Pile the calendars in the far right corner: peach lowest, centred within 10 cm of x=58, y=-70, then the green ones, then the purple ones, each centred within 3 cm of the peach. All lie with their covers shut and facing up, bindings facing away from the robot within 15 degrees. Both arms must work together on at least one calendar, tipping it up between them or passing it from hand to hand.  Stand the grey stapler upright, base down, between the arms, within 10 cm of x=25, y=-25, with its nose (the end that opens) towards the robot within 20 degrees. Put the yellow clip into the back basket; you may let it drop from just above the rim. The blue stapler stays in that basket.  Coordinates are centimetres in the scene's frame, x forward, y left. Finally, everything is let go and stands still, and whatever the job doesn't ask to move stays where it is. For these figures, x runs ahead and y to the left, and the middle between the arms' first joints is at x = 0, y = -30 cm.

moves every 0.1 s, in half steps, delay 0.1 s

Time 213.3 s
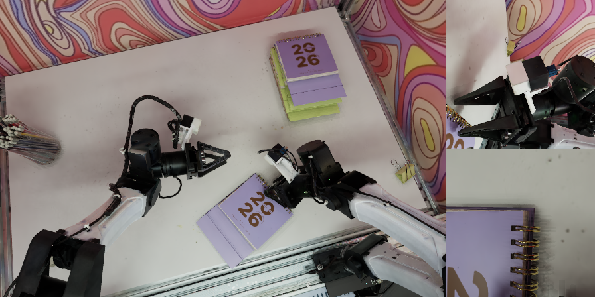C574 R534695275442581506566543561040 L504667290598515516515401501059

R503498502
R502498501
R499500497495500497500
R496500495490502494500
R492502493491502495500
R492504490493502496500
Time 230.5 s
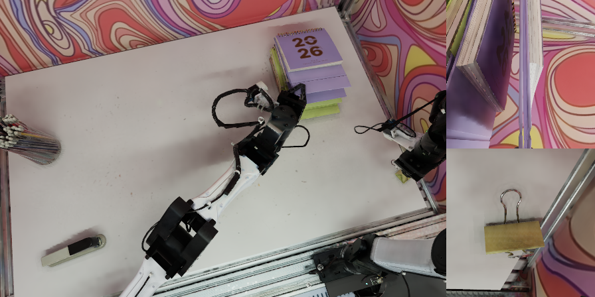C574 R626680288531594488578481559065 L553669340549516586499402519006

L498506499507500500495
L497498498504500500515
L498494496503500502515
L497502494498500503514
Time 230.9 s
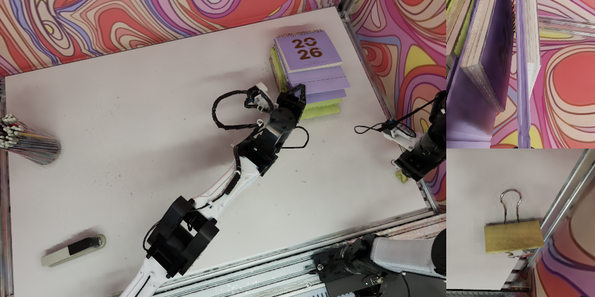C574 R626680288531594488578481559065 L553669340549513586497401517013

L497512494492500509500
L496516491487500511500
L496520491483502513500
L490512469486500512506
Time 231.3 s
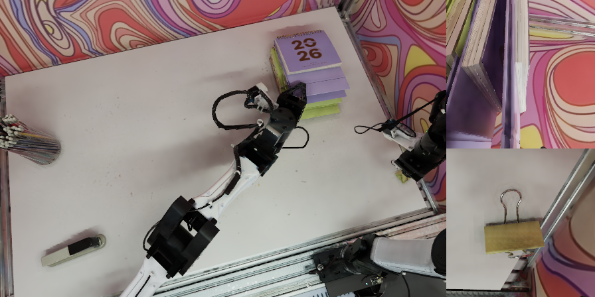C574 R626680288531594488578481559065 L553670340549515586498402518021

L489500447490500508505
L484488428493500505506
L487466423
L485450426
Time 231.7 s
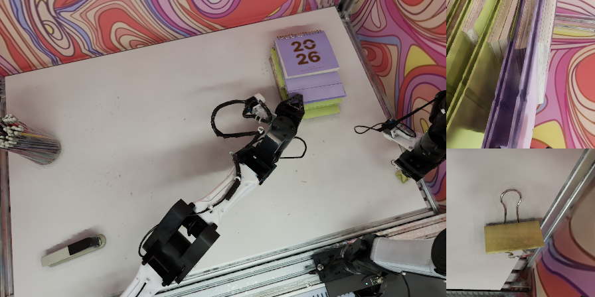C574 R626681288531594488578481559065 L552674332549522584504403524029

L480454431
L476460430
L474466429
L475472425
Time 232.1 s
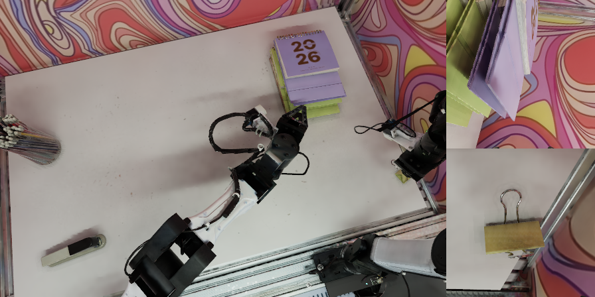C574 R626681288531594488578481559065 L551668321550520584502403522030

L474474422
L450486431488494505516
L425496442479490508517
L414504457475488511509
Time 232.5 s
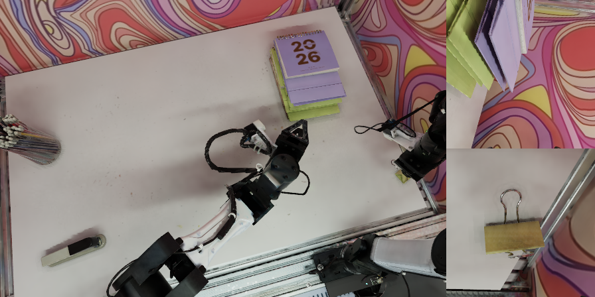C574 R626681288531594488578481559065 L549664309550521584502403523041

L406516459469488514512
L399532459464488518512
L395548462463486520506
L392552460460486521510
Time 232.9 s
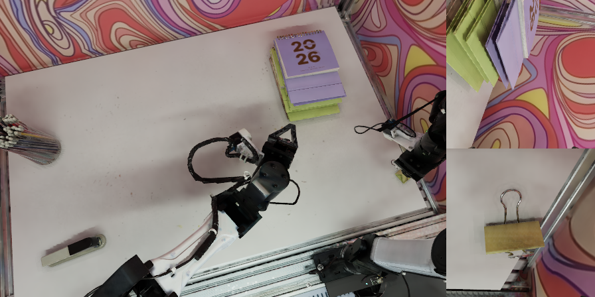C574 R626681288531594488578481559065 L539660303546529584502405532057

L389554456460486521510
L393554453460488521506
L390552450460488521500
L390554447457488521500
